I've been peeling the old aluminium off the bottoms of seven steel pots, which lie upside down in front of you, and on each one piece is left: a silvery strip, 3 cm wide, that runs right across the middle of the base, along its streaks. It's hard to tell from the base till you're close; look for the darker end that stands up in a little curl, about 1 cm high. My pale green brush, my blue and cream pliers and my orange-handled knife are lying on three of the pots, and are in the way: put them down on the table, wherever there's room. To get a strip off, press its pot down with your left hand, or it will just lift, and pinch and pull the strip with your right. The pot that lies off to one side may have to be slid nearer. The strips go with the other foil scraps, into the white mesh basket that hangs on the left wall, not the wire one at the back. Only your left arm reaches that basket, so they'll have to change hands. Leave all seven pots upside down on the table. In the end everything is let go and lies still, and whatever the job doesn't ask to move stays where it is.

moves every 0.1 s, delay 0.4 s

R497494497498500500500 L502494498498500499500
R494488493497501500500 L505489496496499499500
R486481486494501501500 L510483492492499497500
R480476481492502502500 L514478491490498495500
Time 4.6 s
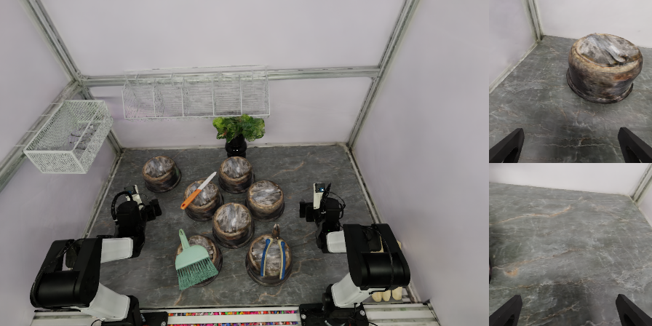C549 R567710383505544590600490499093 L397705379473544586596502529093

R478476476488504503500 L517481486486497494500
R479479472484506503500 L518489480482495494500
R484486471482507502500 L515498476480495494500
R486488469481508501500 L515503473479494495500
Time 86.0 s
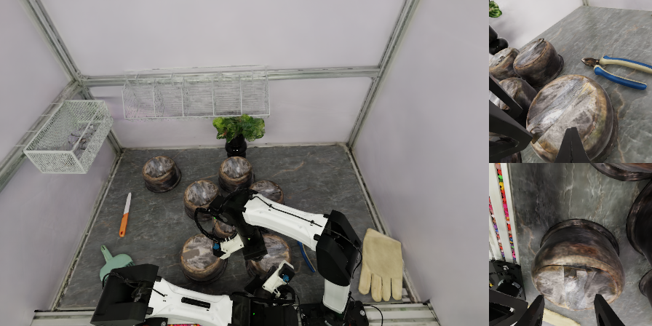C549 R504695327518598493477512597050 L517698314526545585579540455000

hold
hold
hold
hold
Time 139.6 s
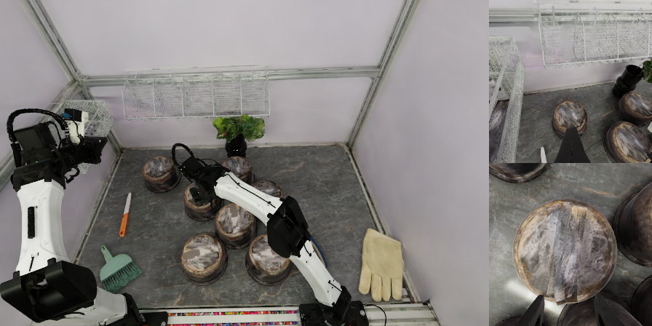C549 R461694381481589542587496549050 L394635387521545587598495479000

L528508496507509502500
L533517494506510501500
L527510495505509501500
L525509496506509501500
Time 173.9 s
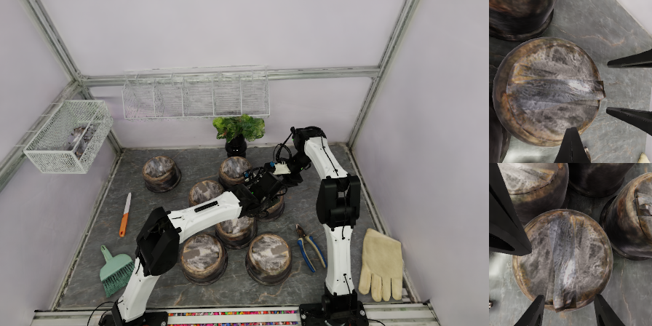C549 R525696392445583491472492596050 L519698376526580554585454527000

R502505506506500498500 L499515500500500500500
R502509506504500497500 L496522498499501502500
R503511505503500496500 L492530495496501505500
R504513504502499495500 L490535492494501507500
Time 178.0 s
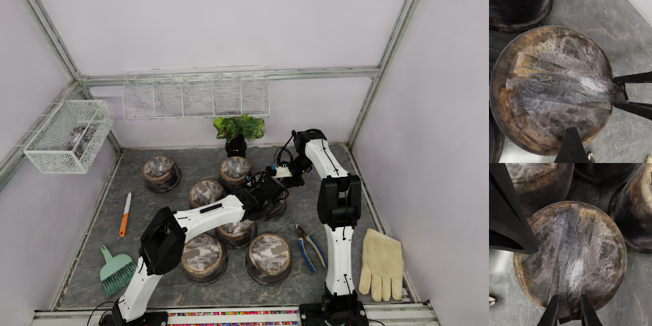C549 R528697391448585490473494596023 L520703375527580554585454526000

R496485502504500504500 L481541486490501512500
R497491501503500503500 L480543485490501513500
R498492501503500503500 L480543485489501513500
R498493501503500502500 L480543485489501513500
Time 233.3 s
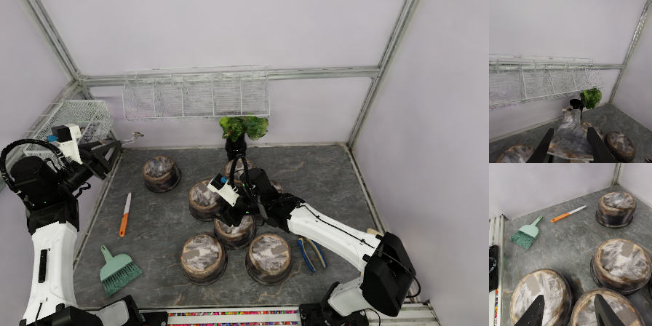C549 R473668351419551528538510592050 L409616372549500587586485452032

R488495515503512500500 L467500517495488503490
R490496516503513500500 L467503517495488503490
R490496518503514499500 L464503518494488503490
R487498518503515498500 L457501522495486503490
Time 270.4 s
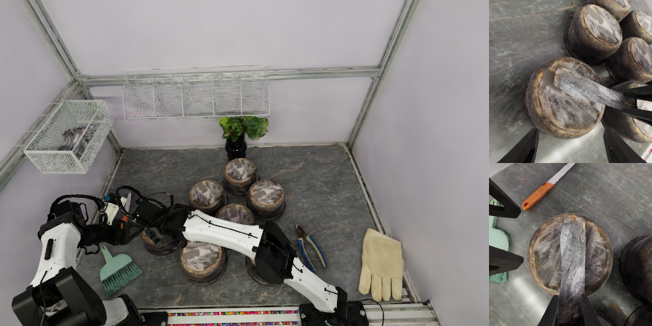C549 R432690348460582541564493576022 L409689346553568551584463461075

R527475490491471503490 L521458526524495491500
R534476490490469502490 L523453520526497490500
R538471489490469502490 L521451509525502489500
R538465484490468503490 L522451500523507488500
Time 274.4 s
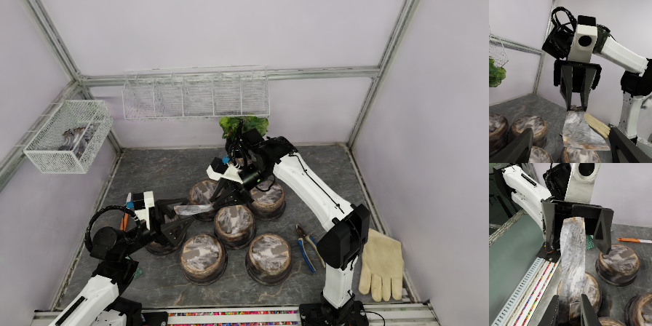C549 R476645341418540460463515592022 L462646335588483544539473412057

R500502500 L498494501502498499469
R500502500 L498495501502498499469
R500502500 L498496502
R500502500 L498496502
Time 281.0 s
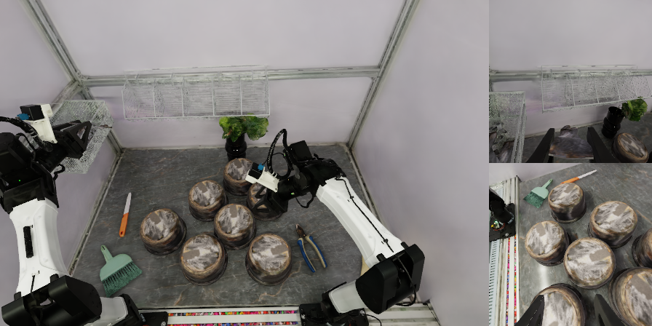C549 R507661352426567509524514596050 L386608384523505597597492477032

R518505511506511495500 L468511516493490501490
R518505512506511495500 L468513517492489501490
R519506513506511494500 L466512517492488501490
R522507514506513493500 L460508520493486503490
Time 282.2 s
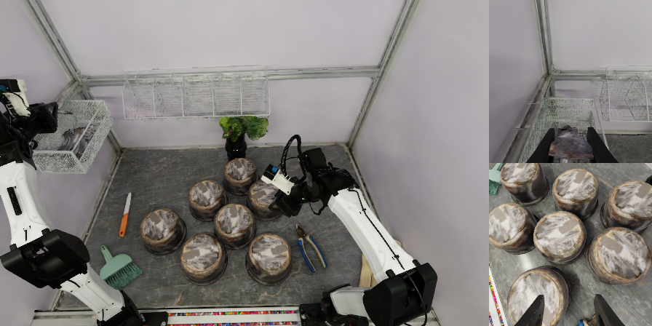C549 R520667357441576528549506587050 L356609401493518598600501506032

R511499510505506497500 L500534502487502497490
R508499508505505498500 L501531501488501498490
R507499507505504498500 L502529502489501498490
R507498507505504499500 L502528502490501497490
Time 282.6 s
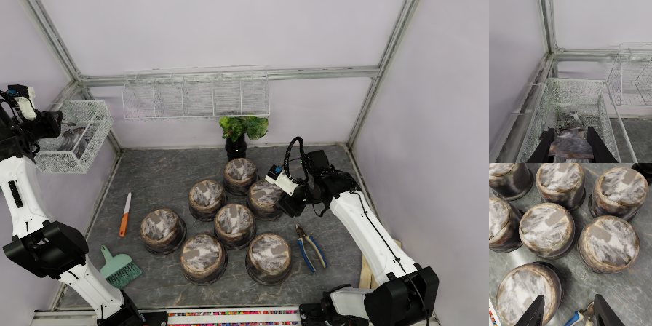C549 R525670358448579533556502583050 L353619403493532594600502507032

R507498507505504499500 L502528503490501497490
R506498506504503499500 L503529503490502497490
R503498505503502499500 L503529503490502497490
R501499503 L503526503491502497490
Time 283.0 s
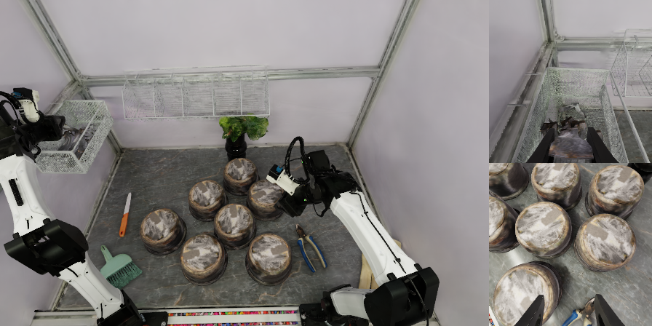C549 R526670359449579534557501582050 L352623403492538592600503507032

L504524503492502497490
L504524503493501496515
L504524503493501496515
L503524503493501496514
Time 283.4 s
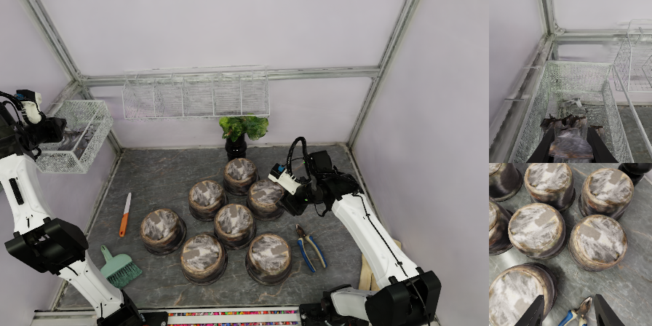C549 R527669360451578538560498580050 L352625403492541591600503507032

L504523503493502496500
L503521502494501496500
L502516502495501497500
L503508501498501498500
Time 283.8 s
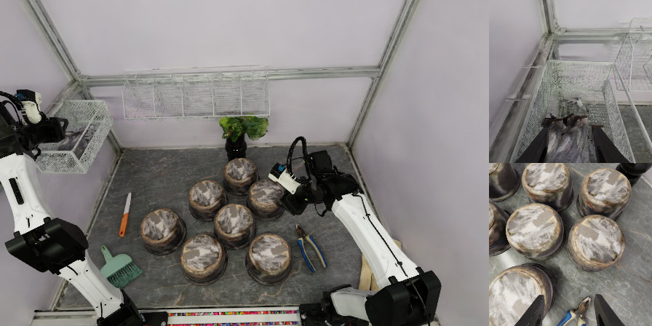C549 R527669361452578539560497580050 L352626402492542590600503507046

L502501501
L502497500
L502495500
L502495500
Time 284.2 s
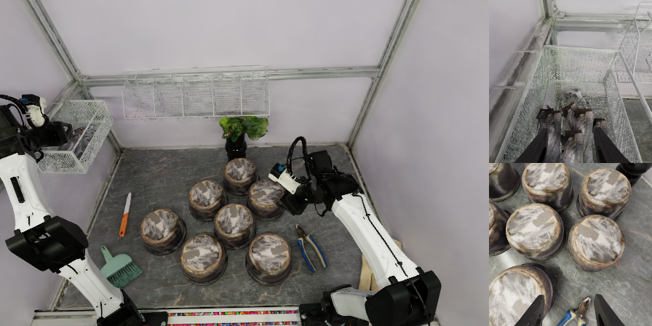C549 R527669361452578539560497580050 L352632403494548587600500507046

L502494500
L501494500
L501493500
L501494500
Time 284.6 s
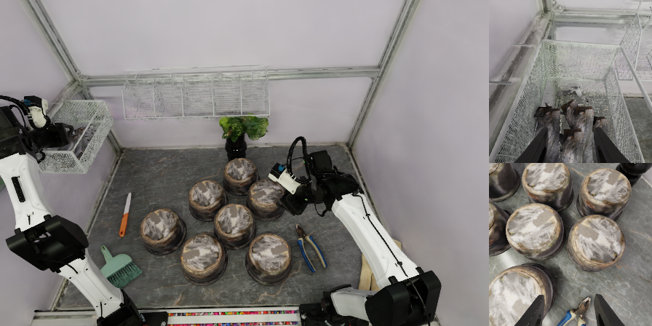C549 R527669361452578539560497580050 L352633403494549587600500507046

L501494499
L501495499
L501496499
L501497499
L501497498
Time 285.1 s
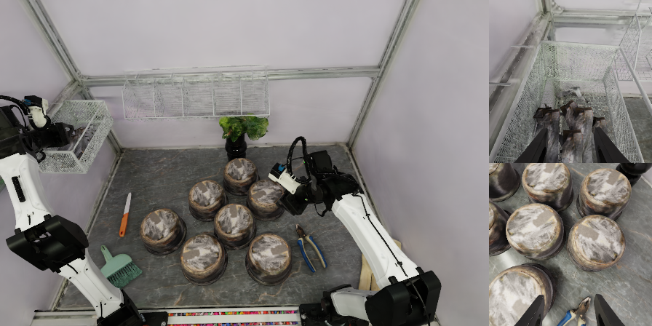C549 R527669361452578539560497580050 L352633403494548587600500506046

L501497498
L501497498
L501498498
L501498499
L500498499
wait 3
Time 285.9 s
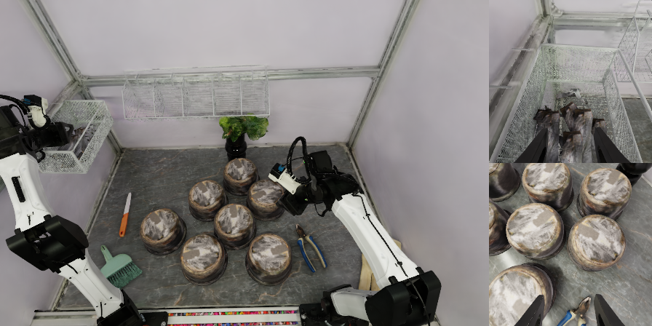C549 R527669361452578539560497580050 L352632403495548588600500506046

L502480499507500500500
L504461498515501500500
L508456484515499501500
L512459472512497501500
L509470473508496501500
L505479469504495500500
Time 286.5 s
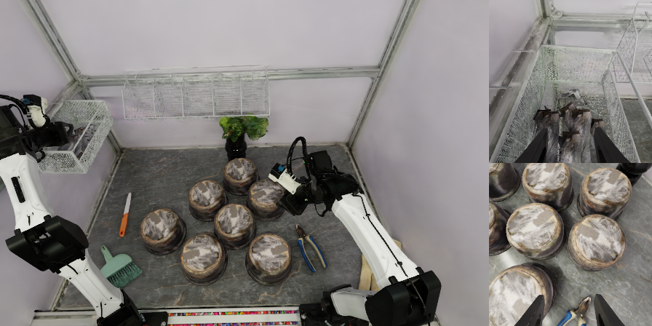C549 R527669360452578539560497580050 L353629403495544589600499506046

L502492467500494499500
L500503466497493498500
L502504462495492498500
L503503461495491498500
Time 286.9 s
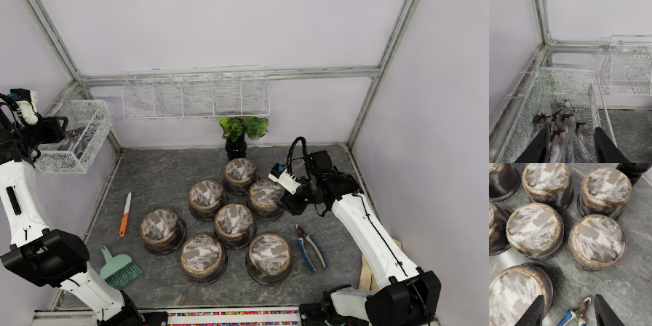C549 R527669360452578539560497580050 L359616394493533594600501507046

L503505462494491498500
L499509473494493497500
L496512478494493497500
L494516482493494496500
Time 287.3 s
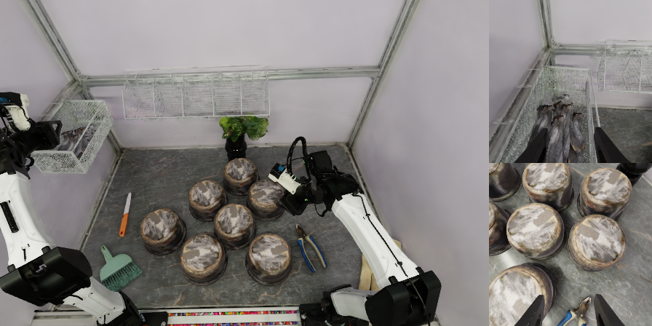C549 R527669360452578539560497580050 L362612383489533594599502511046

L494517483493494496500
L495514484494494497500
L496512486495495497500
L495512487495495497500
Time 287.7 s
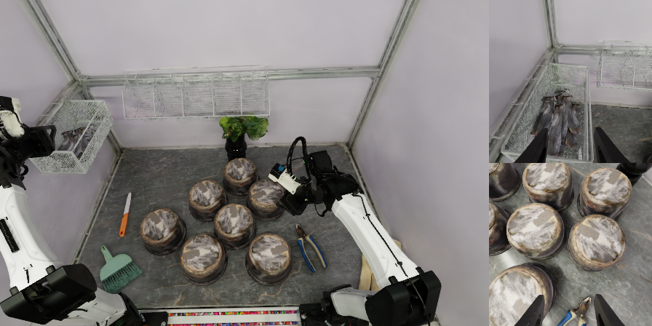C549 R527669360452578539560497580050 L365610374485534593599502515046

L494512489495495497500
L494513490494495497500
L494513491494495497500
L493513491495495498500
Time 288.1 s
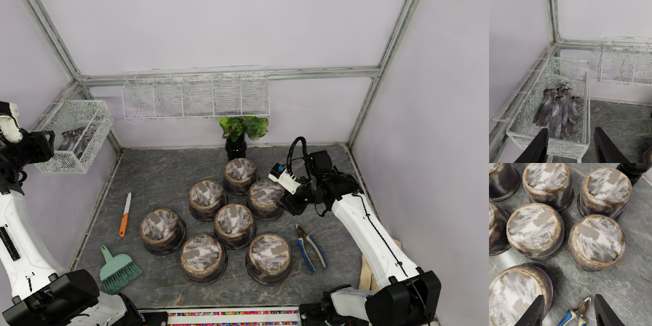C549 R527669360452578539560497580050 L366610369483535592598502517046

L493511493496496498500
L493510495496496499500
L492511498496497498500
L491512499496497498500
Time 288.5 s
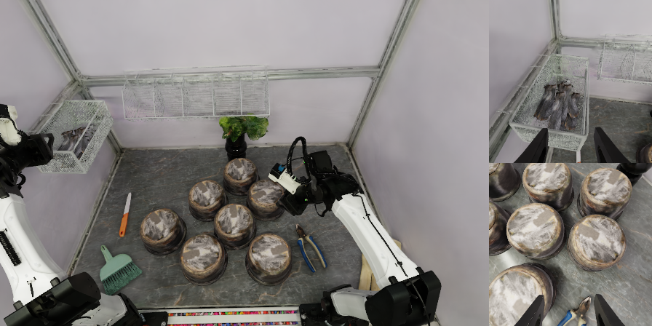C549 R527669360452578539560497580050 L367610367482537591598501519046

L491511500496497498500
L492511500497497498500
L493510501497498498500
L494509501497498499500
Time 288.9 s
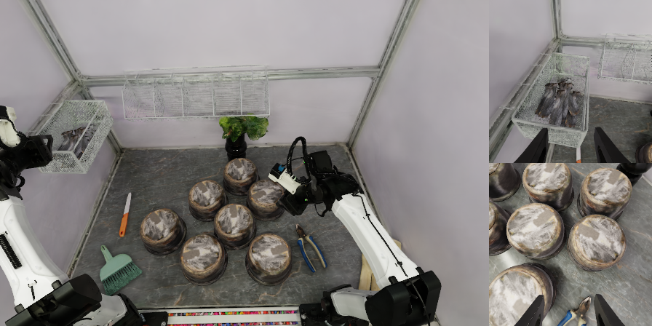C549 R527669360452578539560497580050 L367610366481537591598501520046

L495507502
L496505502
L498503502
hold
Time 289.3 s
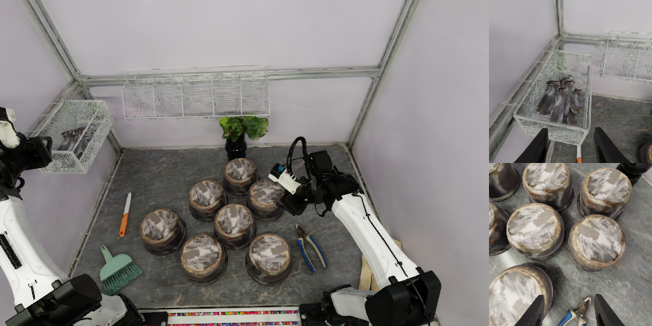C549 R527669360452578539560497580050 L366611365480539590598500522046

hold
hold
hold
hold
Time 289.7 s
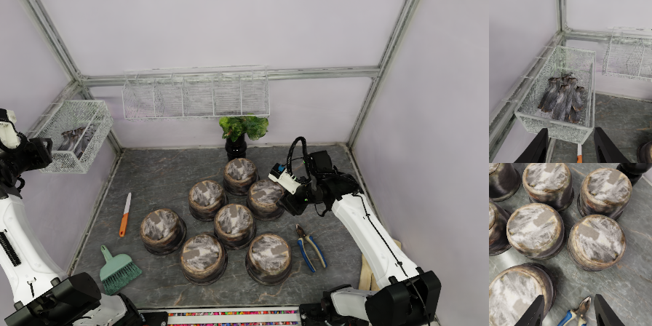C549 R527669360452578539560497580050 L365613366479541589597500523046

hold
hold
hold
hold
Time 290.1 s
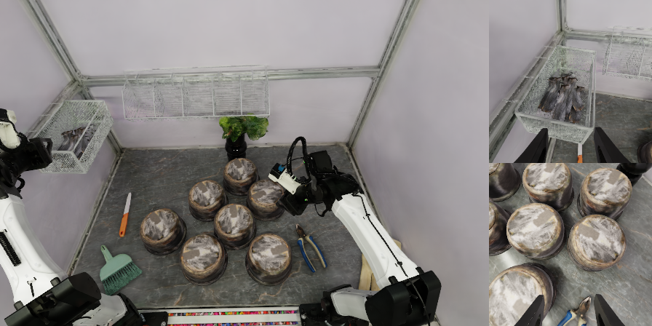C549 R527669360452578539560497580050 L365613366479541589597500523046

hold
hold
hold
hold
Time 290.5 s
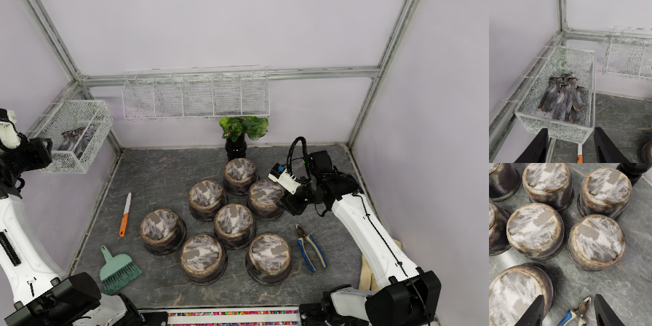C549 R527669360452578539560497580050 L365613366479541589597500523046

hold
hold
hold
hold
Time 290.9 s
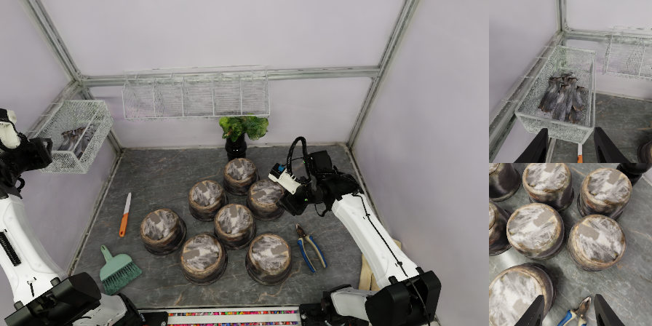C549 R527669360452578539560497580050 L365613366479541589597500523046

done
